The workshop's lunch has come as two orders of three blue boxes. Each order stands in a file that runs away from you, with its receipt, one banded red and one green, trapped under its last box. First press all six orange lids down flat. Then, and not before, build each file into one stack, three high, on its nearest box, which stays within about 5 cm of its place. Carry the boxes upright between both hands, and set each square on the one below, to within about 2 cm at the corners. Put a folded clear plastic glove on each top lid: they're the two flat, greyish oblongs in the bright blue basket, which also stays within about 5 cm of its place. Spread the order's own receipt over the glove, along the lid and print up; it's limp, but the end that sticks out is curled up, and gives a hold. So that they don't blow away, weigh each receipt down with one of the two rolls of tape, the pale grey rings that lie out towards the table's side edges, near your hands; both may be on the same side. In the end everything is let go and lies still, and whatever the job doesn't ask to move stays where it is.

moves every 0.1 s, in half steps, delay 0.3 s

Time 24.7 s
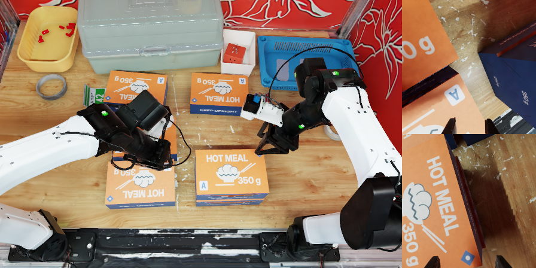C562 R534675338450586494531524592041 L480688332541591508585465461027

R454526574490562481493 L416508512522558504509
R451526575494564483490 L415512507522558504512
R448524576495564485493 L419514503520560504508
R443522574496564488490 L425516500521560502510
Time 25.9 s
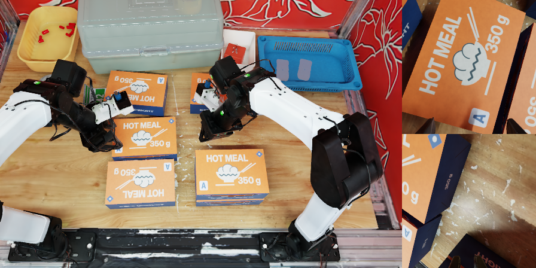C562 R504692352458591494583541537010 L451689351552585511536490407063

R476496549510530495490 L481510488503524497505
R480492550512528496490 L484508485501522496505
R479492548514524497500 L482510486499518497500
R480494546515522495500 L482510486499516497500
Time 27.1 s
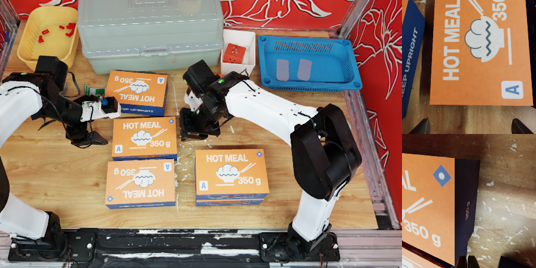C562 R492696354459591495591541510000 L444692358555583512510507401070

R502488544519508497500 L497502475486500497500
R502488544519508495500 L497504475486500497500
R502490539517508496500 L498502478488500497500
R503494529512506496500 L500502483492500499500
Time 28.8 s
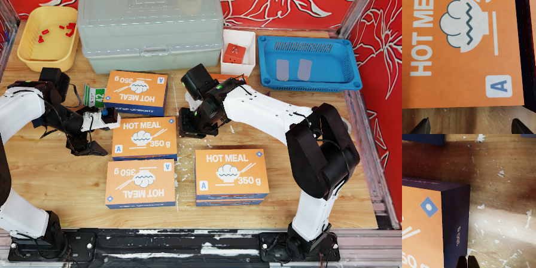C562 R493702359462592507592538510000 L444701353556582504509499400070

R483516495 L515512517508498501500
R479506494 L520504514
R478508489 L525504508
R477506489 L526504504
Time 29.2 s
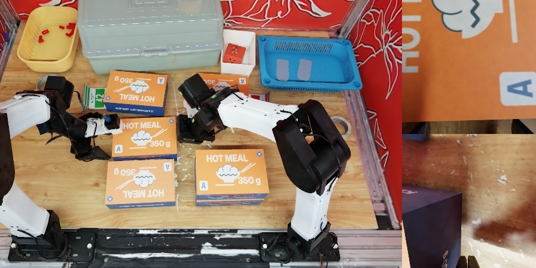C562 R491708360461592508592538511000 L444707354557582506510501400070

R474492496502496505500 L520500504501500496500
R471480502506494513500 L514496503503500493500
R475478503506494513500 L512496503503502493500
R475480503506494513500 L512496503503502493500
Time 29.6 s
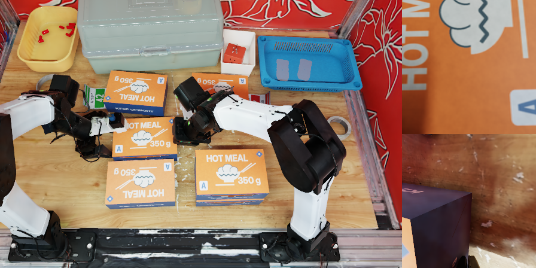C562 R489710358462592508592537511000 L447707355557582507510502400070

R476480501506494513500 L513496501502502494500
R476480501506494513500 L514496501503502493500
R476480501504494512500 L514496503503502493500
R476480501504494512500 L512496503502502494500
R455464499507490520500 L525488501503504488500
R438450499509486527500 L534480501503506482500
R432446497510486530500 L539476500504508480500
R429434500511486532500 L540468503506508479500
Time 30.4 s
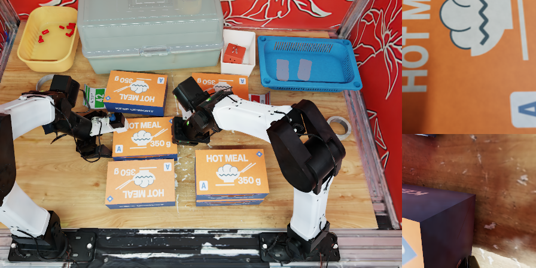C562 R488709359461592508592538511000 L447707355557582507510502400070

R428420504514486536500 L541458505509508478500
R428412504514486536500 L541452505509508478500
R428402504516486536500 L540444507509508478500
R429388504516486536500 L540430507511508478500
R429376504516486536500 L541418510511508478500
R429384504514486536500 L541426510511508478500
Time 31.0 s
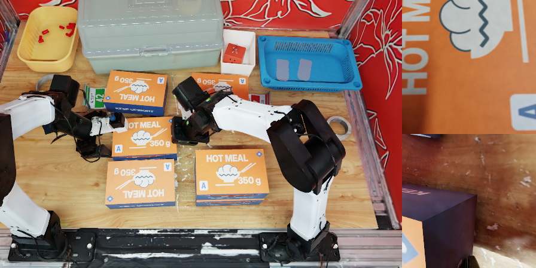C562 R488709359460591508592539512000 L447707355557582508510503400070

R429398504515486534500 L540438507509508478500
R429410504515484534500 L540452507509508478500
R429416504514484536500 L540456507509508478500
R429416504514484536500 L540456507509508478500
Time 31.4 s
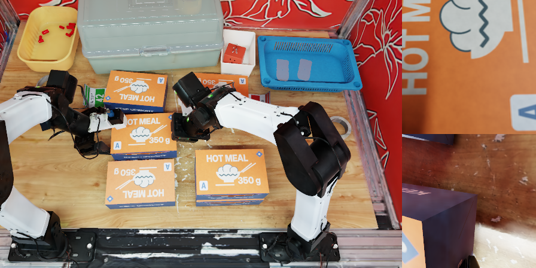C562 R488704359460591509591539512000 L447702356557581508510503401070

R429416504514486536500 L540456507509508478500
R429416504514486536500 L540456507509508478500
R428416504514486536500 L540456507509508478500
R427388499513486533500 L535428503506508479500
R425360494513488533500 L529400498505510481500
R427364495513488533500 L528402500508510480500
R423344487513490533500 L525384491506510479500
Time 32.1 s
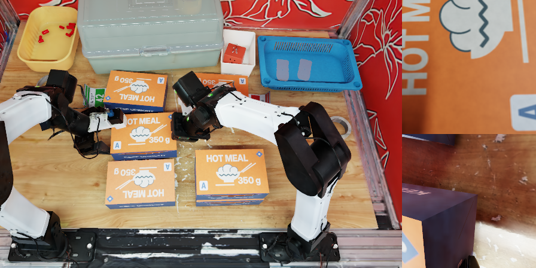C562 R488704359460591509591539512000 L447702356557581508510503401070

R427372482509488532500 L530414484502510479500
R426354475510490530500 L527392481498512478500
R431376479509490532500 L533412481500510478500
R431358462511490532500 L532396461501510477500
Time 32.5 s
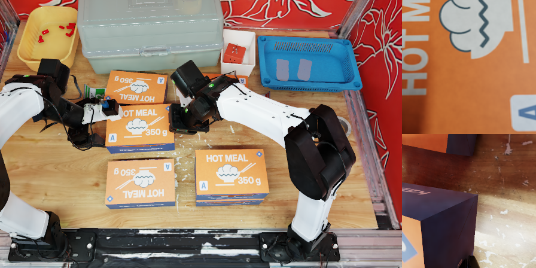C562 R486692360459591511591539512000 L445690356557581509509505401070

R432348443511492532500 L533388438499510476500
R433366448509490532500 L533402444499510476500
R439394442511492532500 L539432434499508476500
R447430434508490533500 L546468421495508474500
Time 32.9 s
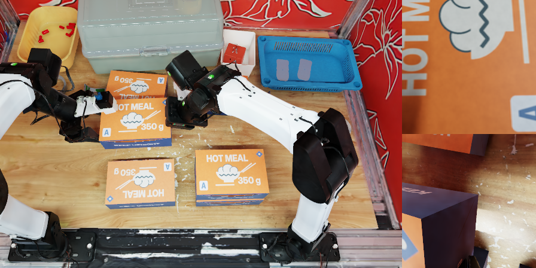C562 R484683356460591511591539512000 L444681354557582508508503400070

R451454423507490531500 L547486407492508476500
R451466423506492533500 L552492407495506474500
R449466439510494534500 L552490422501506477500
R447464455514494536500 L552490434503506475500
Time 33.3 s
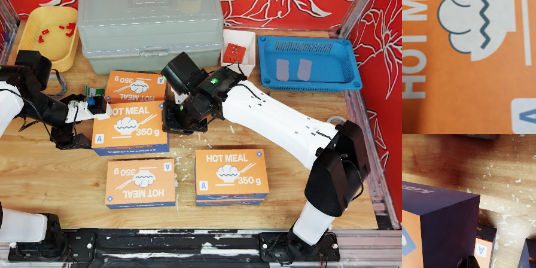C562 R484677346459591510591540513000 L443678343558581506508502400070

R443458471515496538500 L548486454505506476500
R438452482515496538500 L544484464505504476500
R436448488515496538500 L542480469505506476500
R435444491515496538500 L541478473505506476500
